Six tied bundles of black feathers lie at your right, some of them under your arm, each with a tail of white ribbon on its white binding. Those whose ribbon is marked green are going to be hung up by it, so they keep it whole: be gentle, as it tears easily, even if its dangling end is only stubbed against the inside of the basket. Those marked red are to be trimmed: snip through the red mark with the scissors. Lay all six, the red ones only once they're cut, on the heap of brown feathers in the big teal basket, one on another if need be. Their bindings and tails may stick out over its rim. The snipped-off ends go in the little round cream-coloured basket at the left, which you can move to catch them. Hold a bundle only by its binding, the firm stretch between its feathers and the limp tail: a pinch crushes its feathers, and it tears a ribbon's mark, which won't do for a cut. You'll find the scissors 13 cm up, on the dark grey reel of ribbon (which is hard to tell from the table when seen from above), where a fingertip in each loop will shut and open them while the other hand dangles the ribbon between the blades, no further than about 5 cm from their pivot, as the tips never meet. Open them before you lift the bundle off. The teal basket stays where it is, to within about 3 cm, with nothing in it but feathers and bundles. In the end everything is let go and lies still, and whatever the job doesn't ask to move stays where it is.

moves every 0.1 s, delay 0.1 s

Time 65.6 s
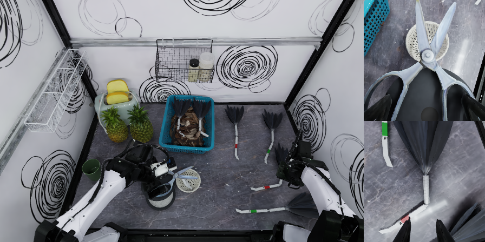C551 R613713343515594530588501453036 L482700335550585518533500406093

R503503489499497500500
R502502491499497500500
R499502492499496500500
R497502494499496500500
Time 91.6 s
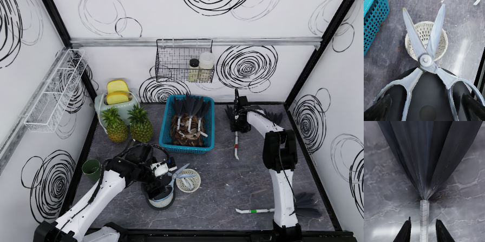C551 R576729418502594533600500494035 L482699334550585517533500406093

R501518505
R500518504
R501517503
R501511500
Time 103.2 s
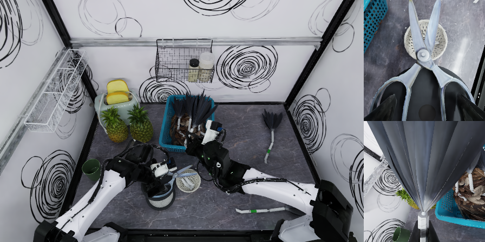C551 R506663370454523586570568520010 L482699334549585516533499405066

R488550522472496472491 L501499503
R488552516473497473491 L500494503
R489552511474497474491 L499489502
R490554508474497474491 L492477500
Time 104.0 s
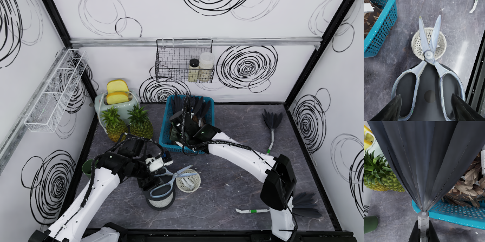C551 R494682382469571563592540501010 L478688335551584520535501406066

R505556504480499477491 L468486479497503502500
R511547499484499482491 L479491483498505502500
R513541499488500486491 L487495486498505501500
R511535500492500490491 L493498489498505501500
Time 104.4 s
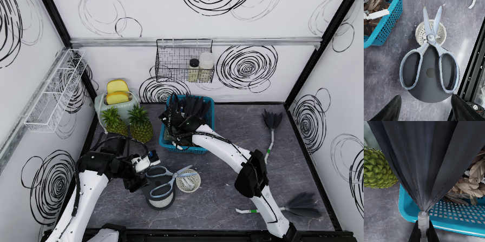C551 R493695385482585550597523497010 L468682331550585520536501407066

R507530504495500493491 L493498492498504500500
R504529506496500495491 L494497494499503500500
R503528507496500495491 L495498496
R502525506496500496491 L497500497
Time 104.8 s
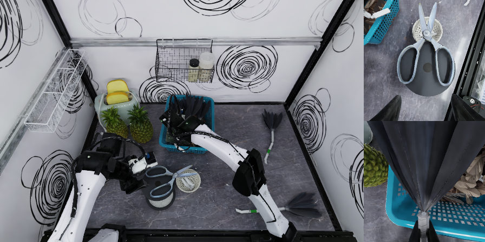C551 R494699386484586548598520497010 L466681329550585518534500406066

R501524505497500496491 L498501498
R501521505497500497491 L499501499
R500519506498500497491
R500521507498500497491
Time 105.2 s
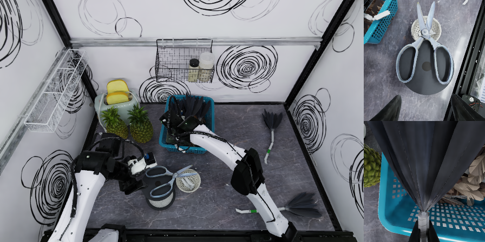C551 R494702386485587546598518497010 L466681329550585517533500406066

R500522507498501497491
R501518506498501498519
R500514505499501498519
R500512504499501499515
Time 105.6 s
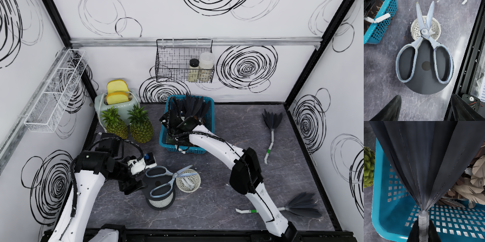C551 R495705387486588546598517497027 L466682329550585517533500405066

R500512504
R501513503
R502513502498500498500
R502512502
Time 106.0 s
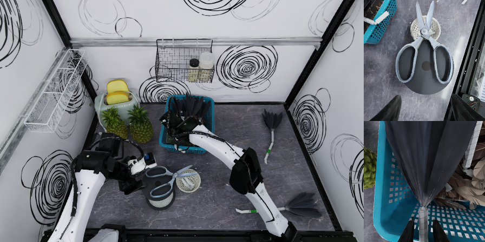C551 R494705388486588546598518496027 L466682329550585517533499405066

R501510501
R500505501
hold
R500497500
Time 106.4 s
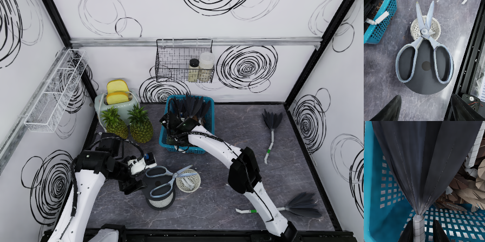C551 R495708388487589545599516496027 L466682329550585517533499405066

R501497499
R501499498
R501499499
R501499498
R501499499
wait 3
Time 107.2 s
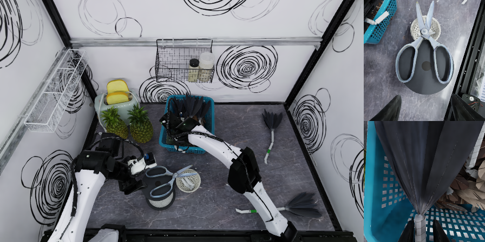C551 R495708388487589545599516496027 L466682329550585517533499405066

hold
R500492500501501501500
R500485500502503502500
R503470498505506506500
R506455497509509509500
R519455491507514508500
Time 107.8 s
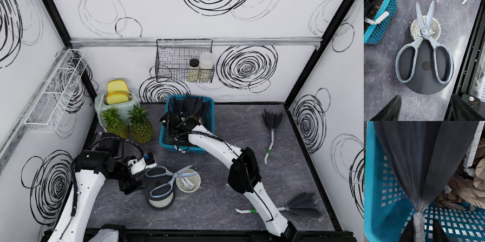C551 R496707387488589544599516495027 L466682329550585517533499405066

R527455488505518506500
R532467484503519504500
R537482480500520501500
R542493476497520498500
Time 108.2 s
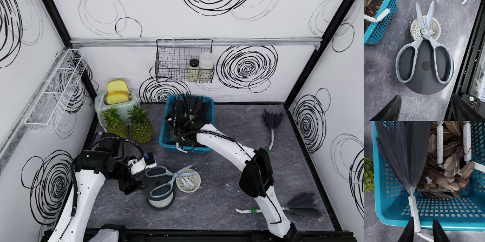C551 R503697383490587548596521483027 L466682329550585517533499405066

R542494477497519498500
R543491477498519498500
R544489476498519498500
R543488476498519499500
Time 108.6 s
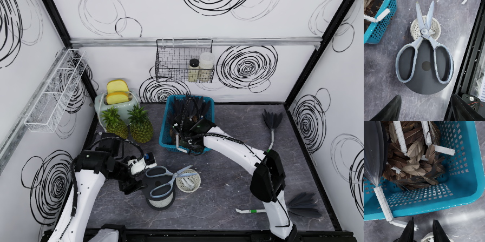C551 R515697373501590543592516465027 L466682329550585517533499405066

R544490476498520498500
R546493476498520497500
R547494476497520497500
R547496475497520496500
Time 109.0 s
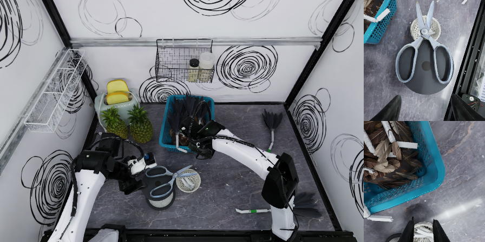C551 R525696367507592538587513452027 L466682329550585517533499405066

R547496475497519496500
R547498474498519496500
R547500474498519496500
R547502474498520497500
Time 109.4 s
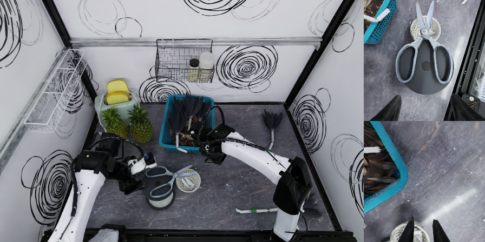C551 R536697359515594532578509439027 L466682329550585517533499405066

R546504475499520497500
R545506474499520497500
R543508474499519497500
R542509475499519497505
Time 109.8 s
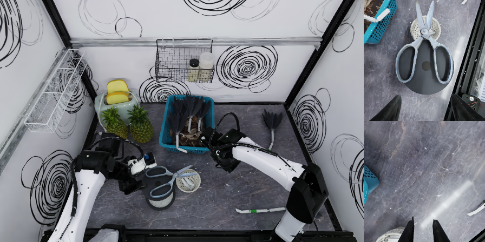C551 R550699350522594525565505424027 L466682329550585517533499405066

R543510474498519497505
R542510474498519497500
R541510473498519498500
R540511472498519498500
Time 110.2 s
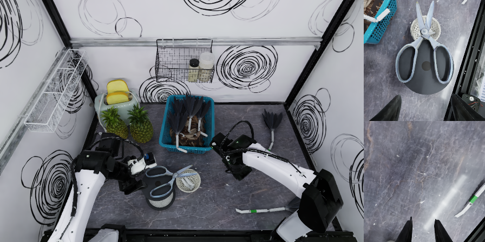C551 R561703344527594519554502416031 L466682329550585517533499405066

R540512472498519498500
R540512472497519498505
R539513472497518498505
R538513472497518498500
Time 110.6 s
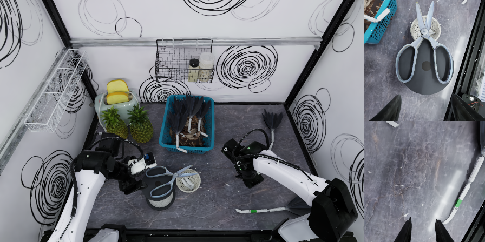C551 R574707336532594511536499407036 L466682329550585517533499405066

R535512473497516498500
R526509479498513498500
R521507482499511499500
R519507484499510499500
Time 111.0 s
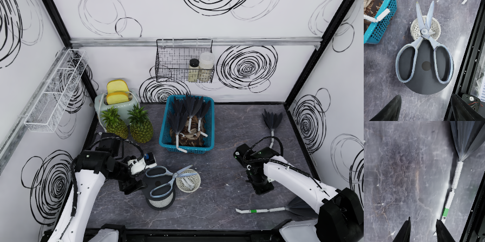C551 R582710330533594505524496403036 L466682329550585517533499405066

R519507484498509498500
R517506485498508498500
R514505486498507498500
R511503488499506499500
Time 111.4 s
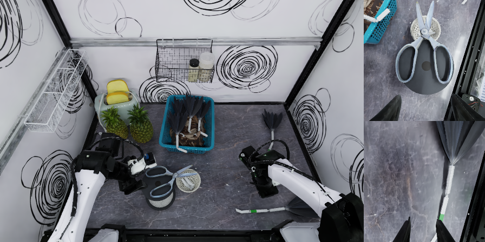C551 R587712327534594501517495402036 L466682329550585517533499405066

R510503489499505499500
R510503489499505498500
R511504488498505498500
R512504488498505498500
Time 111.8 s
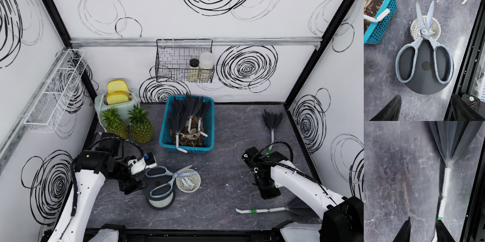C551 R589712326534594500514495401036 L466682329550585517533499405066

R511503489499505498500
R508502490499504498500
R505502492499502498500
R505502493499502498500
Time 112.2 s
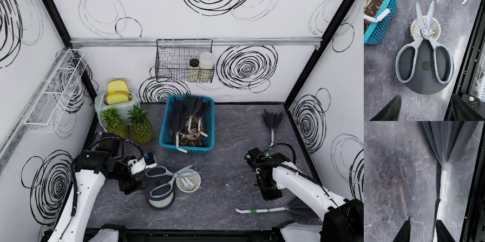C551 R590713325534594499511495401036 L466682329550585517533499405066

R505502493499502498500
R505501492498502498500
R504500493
R504499495
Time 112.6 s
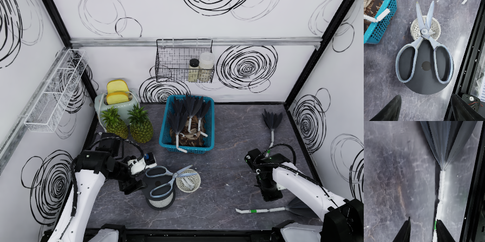C551 R591714324534594498510495401036 L466682329550585517533499405066

R503499495
R503500496
R502500498
R502500499
